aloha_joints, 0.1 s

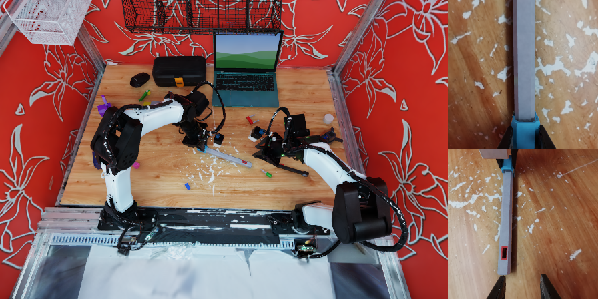R joints 12 72 37 -27 -36 -50, 243 -153 88, 25 66 -71, 94 -34 1, 31. L joints -32 113 80 -52 18 77, 287 55 35, -11 -29 -95, -94 35 0, 25. Camera -154 -33 869, 46 0 -89, 2 -100 1
[-0.564, 1.977, 1.390, -0.913, 0.316, 1.346, 0.25, 0.209, 1.260, 0.650, -0.467, -0.630, -0.867, 0.32]

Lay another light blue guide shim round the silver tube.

[-0.570, 1.990, 1.387, -0.904, 0.282, 1.323, 0.22, 0.209, 1.260, 0.650, -0.467, -0.630, -0.867, 0.32]
